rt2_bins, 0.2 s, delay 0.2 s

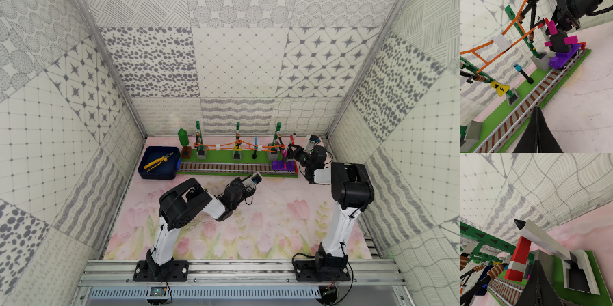R 543 -274 128, 90 39 -18, 16 -70 -69, 0. L 373 -50 96, 85 -48 -22, -52 -68 -52, 0. Camera -135 44 878, 64 0 -76, 0 -100 0

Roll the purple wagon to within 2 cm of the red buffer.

0 128 128 135 128 127 128 255 128 128 127 129 129 128 255
